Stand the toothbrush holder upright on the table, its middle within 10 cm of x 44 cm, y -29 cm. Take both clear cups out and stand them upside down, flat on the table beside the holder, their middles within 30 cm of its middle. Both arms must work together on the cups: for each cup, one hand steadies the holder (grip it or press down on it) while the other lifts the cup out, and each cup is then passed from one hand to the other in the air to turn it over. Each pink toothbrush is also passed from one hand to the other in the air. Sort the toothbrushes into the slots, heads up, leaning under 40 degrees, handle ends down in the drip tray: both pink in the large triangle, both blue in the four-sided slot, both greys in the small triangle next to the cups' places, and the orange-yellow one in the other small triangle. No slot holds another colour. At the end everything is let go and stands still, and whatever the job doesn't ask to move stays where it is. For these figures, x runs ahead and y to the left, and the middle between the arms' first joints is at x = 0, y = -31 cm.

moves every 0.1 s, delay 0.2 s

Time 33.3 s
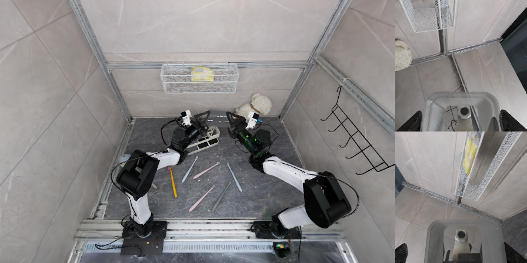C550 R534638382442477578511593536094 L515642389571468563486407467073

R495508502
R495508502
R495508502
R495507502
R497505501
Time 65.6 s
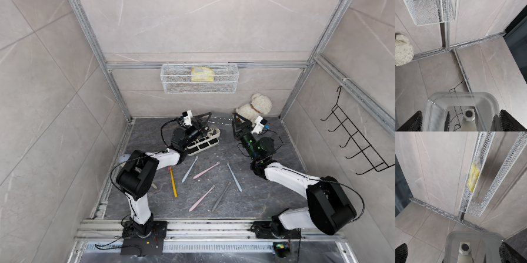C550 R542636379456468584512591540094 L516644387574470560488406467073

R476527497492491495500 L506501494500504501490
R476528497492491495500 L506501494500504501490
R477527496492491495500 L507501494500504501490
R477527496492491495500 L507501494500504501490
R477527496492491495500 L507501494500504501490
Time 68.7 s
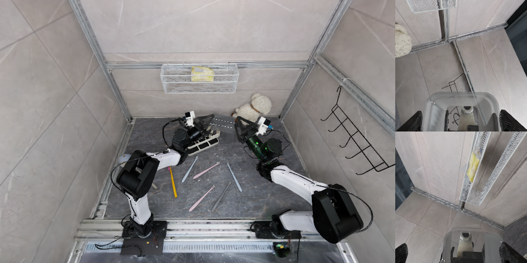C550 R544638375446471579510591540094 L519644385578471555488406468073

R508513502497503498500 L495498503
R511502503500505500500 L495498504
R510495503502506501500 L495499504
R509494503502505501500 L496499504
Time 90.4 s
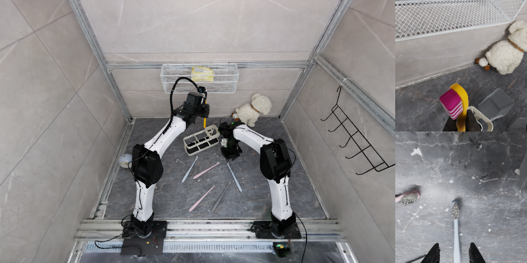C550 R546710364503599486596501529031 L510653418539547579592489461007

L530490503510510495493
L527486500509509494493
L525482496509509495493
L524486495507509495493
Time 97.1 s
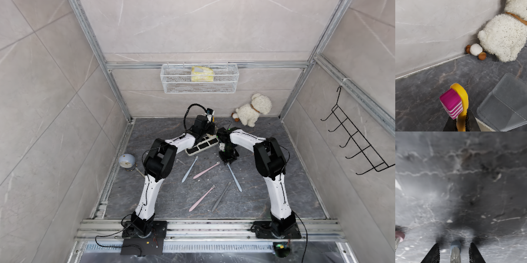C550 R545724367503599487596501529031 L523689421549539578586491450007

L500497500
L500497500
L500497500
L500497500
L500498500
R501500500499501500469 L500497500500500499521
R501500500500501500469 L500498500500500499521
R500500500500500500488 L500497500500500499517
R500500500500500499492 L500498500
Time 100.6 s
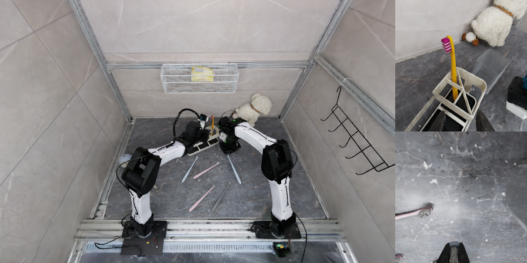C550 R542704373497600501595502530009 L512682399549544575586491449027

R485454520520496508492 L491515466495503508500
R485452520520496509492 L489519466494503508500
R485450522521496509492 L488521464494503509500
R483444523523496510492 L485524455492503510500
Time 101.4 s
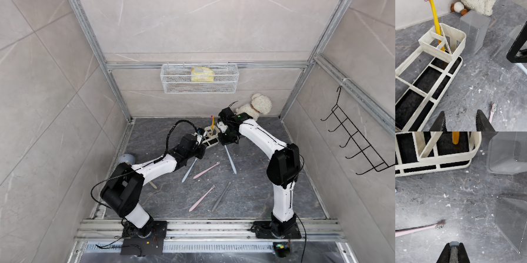C550 R537688381487596525594503534009 L506686375550555567583493444027

R485445519522496509492 L487521464493503509500
R484441520523496510492 L487520465493502509500
R484438521524496510492 L487523463492502510500
R483434523526496511492 L486528453491503512500
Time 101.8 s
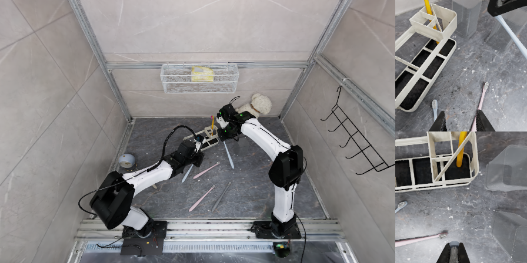C550 R534681386483592536593503537009 L504688365549560563581494442027

R485440519523497510492 L488524464492502510500
R485437518524497511492 L488524465491502510500
R484434519525496511492 L489527463490501511500
R483429521527496512492 L489531454488502513500
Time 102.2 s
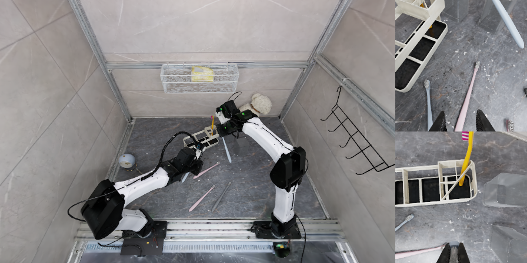C550 R532674390478586546592503539009 L502691354548566558579497439027

R485435517524496510492 L490527463490502511500
R486432517525497511492 L489527465490501511500
R485430517525497511492 L490529462490501512500
R484425518527496512492 L491532455488502514500
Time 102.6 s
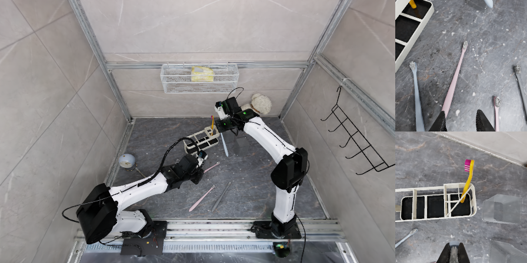C550 R529667395473579555591503541009 L503695343546572551576497435027

R486430515525497511492 L490527464490501512500
R486428515526497511492 L487527466490500513500
R486425515527496512492 L487528463490500514500
R485419517529496513492 L488530457489502515500
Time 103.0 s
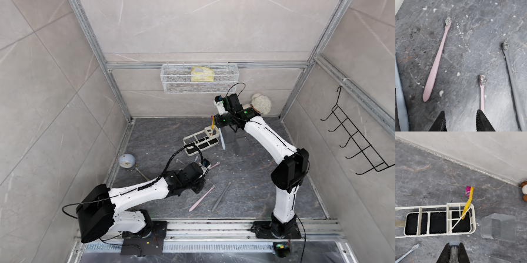C550 R526659400468570564590502543009 L504700332543579543573497432027

R488427512525497511492 L488526468491501513500
R487424513526496512492 L485526472492499513500
R486421515528496512492 L485527472492499514500
R488429512525496511492 L486525477493499513500
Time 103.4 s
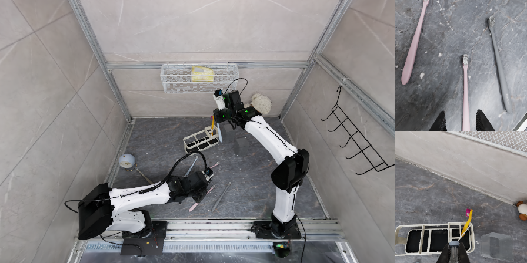C550 R523650404464559572589501545009 L505703321540585536570497429027

R489436511523497510492 L485523481494499512500
R488447513522497510492 L485518490496498510500
R485450518523496510492 L486515494497498509500
R483467521521497510492 L486515496498499508500
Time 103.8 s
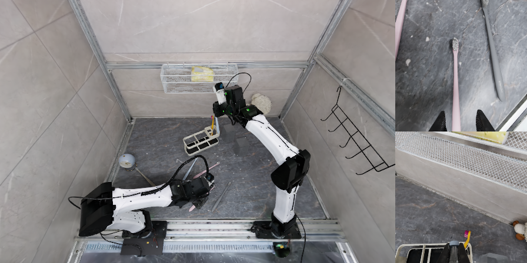C550 R521640408460546579589499546009 L505706315536588531570497429027

R483485522519497508492 L487514497498499508500
R485498519515497507492 L487514497499499508500
R487502515512497506492 L487514497499499508500
R489497512512497506492 L488513497499500507500
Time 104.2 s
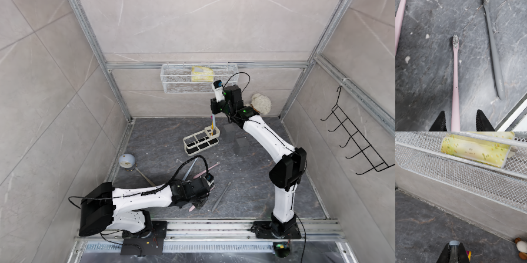C550 R518639414457536583589498546009 L504707314535589530571497429027

R491490509512498506492 L491509497499500506500
R493482506512498506492 L495505499499500503500
R493481506511498505492 L498501500
R494483505510498505492
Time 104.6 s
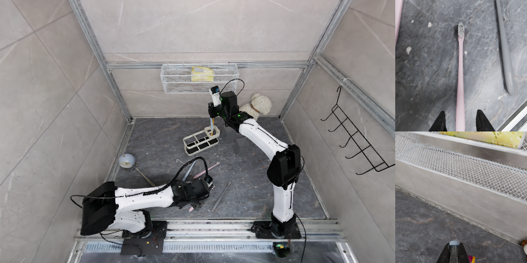C550 R516647417457535583588498547009 L501710314529591530571500430027

R494487505509498504492
R494490504508498504492
R495490504508498504492
R495490504508498504492
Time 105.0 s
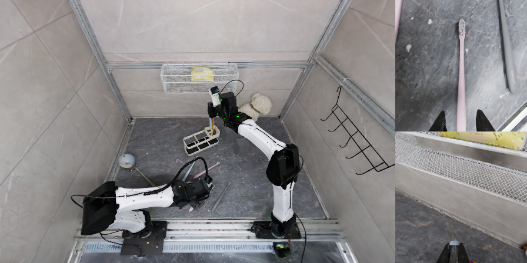C550 R515648418456532584588498547009 L501710314528591529571501430027

R495487503508498504492
R495484502508498504492
R496482502508498504492
R496481501508498504492
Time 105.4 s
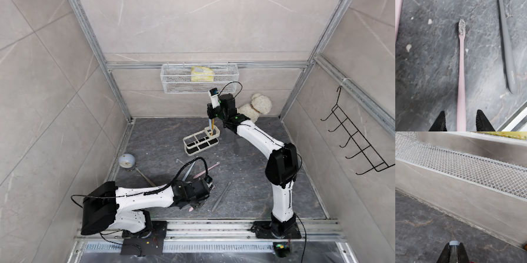C550 R515650419456533584588497547009 L501710314528591529571501430027

R496481501508498504492
R496482501508498504492
R497483501507498504492
R498484500506499503492
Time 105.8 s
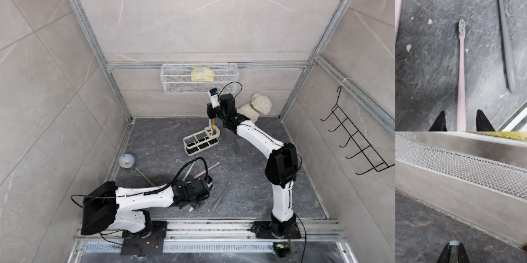C550 R514650419456531584588497547009 L501710314528591529571501430027

R499485500505499502492
R500488499504500502492
R501492499
R501494498
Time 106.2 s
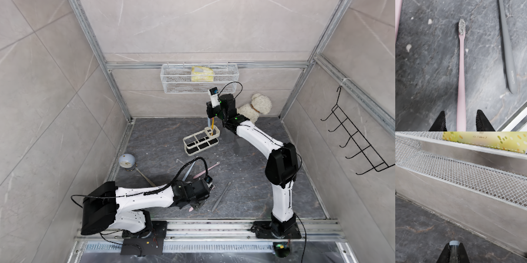C550 R514648420454527585588497548009 L501710314528591529571501430027

R501494498
R501494498
R501494498
R501494498
R501494498
R501495498
R501495498
R500497499
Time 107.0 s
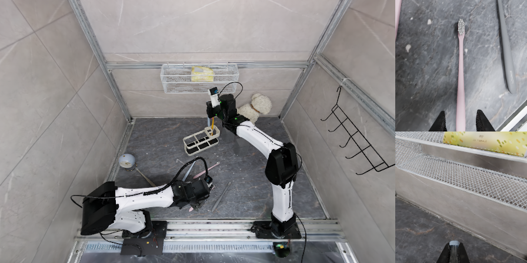C550 R513647420454525585587497548009 L501710313529591529571500429027

hold
hold
R500502500
hold
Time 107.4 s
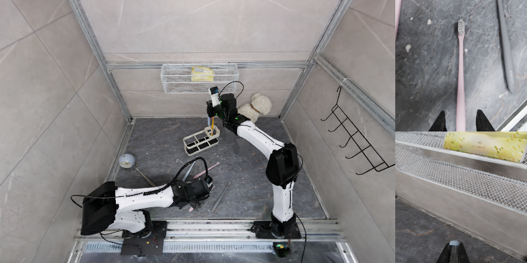C550 R514646419454524585587497548009 L501710313529591529571500429027

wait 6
R500505500 L501503500
R499508499 L501506501
R500514499 L501512502
R500517499 L500518502
R500515499 L499523502
R500511499503499501492 L499525502
R501511499504499502492 L500524503
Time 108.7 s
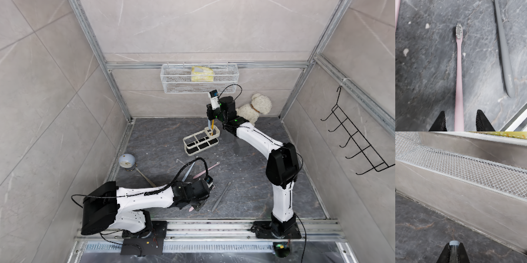C550 R514651419454528584587497549009 L502711314531590530571499429027

R501513499504500502492 L500523503
R502515499504500503492 L500523504
R503517500505500503492 L500523503
R502518501504500503492 L499521503
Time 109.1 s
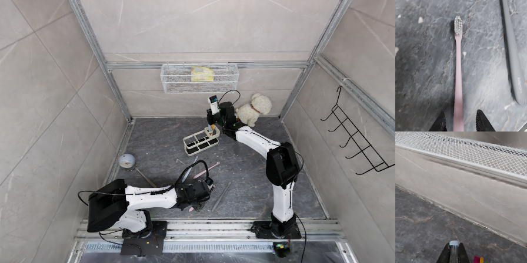C550 R514661418454530584587497549009 L503717314530591529570500429027

R503516502504500503492 L499518503500499502500
R502508504504500503492 L498514502
R502510505503500503492 L497511502
R501512506 L495510501
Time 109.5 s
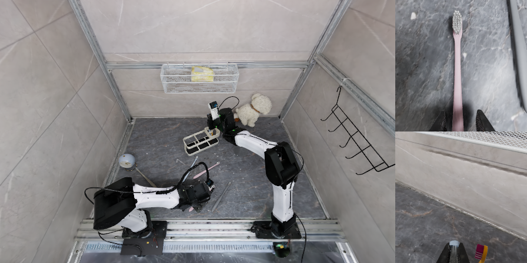C550 R515668417454530584587497549009 L503721315530591530570500429027

R501517505500500502492 L494509501500499503500
R501520505 L494510500499499503500
R500520505 L493510500499499503500
R500523505 L493509500499499503500
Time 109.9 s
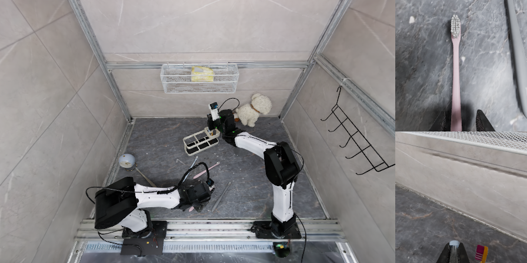C550 R515668417454527585587497549009 L504721315532590530570499429027

R500526505 L496505501
R500529506497500500492 L499502502
R500530506496500500492 L500500501
R501527506496500500492
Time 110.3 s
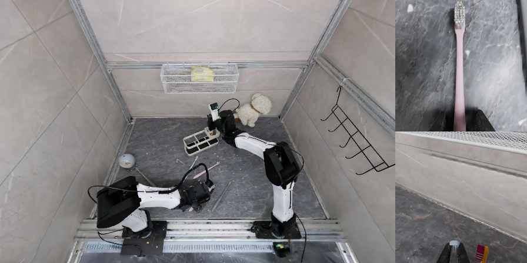C550 R515669417454526585587497549009 L503724315529591529571500429027

R501524505497500500492
R501522505
R501522505
R501522505
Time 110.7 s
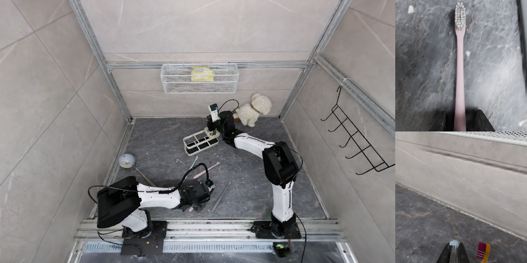C550 R515671417454527585587497549009 L503724315529591529571500429027

R501522505
R501520504
R502513503
R502502502
R501496502
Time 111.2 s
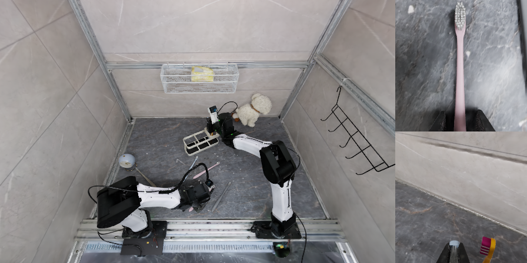C550 R515676418454529584587498549009 L503724315529591529571500429027

R500496501
R500497500
R500498500
R500498500
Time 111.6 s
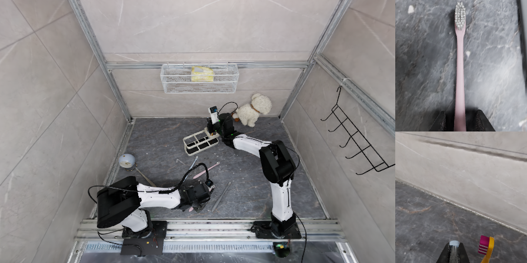C550 R515677418454529584587499549009 L503724315529591529571500429027

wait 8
R500499500500500500520 L499500500500500500472
R500498500500500500520 L499500500500500500472
R500498500500500500515 L500500499500500500490
L501500499500500500490
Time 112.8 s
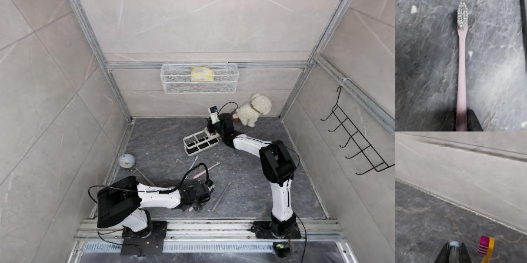C550 R515677418454529584587499549019 L502724315528591530571501430010

L501500499500500500490
hold
hold
hold
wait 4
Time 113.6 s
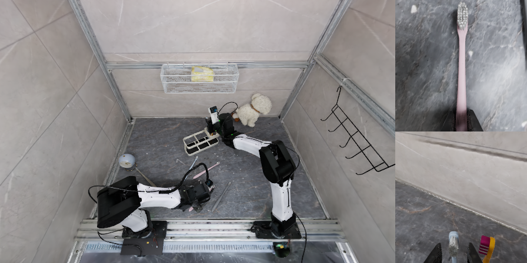C550 R515677418454529584587499549027 L502724315528591530571501430010

hold
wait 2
R502491497500500500540 L500492500
R503484494500500500540 L500484500
R507474486500500501529 L500473502501500499490
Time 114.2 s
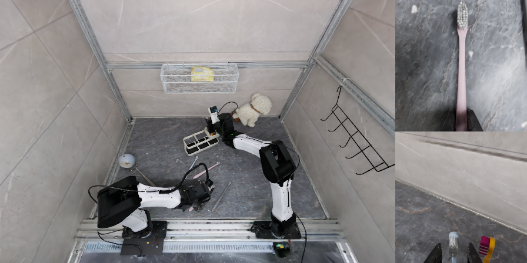C550 R515677418454529584587499549036 L502724315528591530571501430010

R510464480501500501508 L502462505503499498490
R511464474499501502500 L506456514509497496490
R511476470495502502500 L507455521513496496490
R510493468489504502500 L505460529517493497490
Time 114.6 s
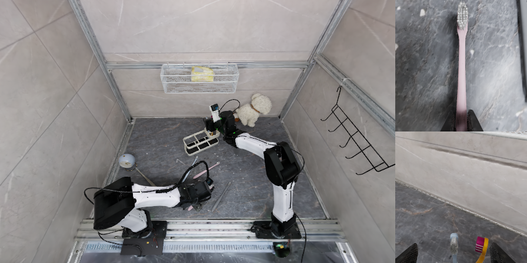C550 R517669415454528584587499549074 L502718316526592531572503430010

R509505468484505501500 L505461534520492497490
R507508468481507502500 L507460539523491496490
R504507466479508502500 L508458543526490495490
R504503465478509503500 L510457545527490494490
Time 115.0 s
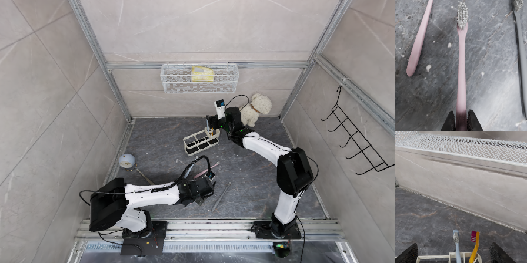C550 R521659408455531584589505546074 L503709323524586545576513436010

R505497466479510504500 L512456546528490494490
R507493467479511504500 L512455547528490494490
R507493466479511504500 L512454548529489494490
R507495466478511504500 L510453549529489494490
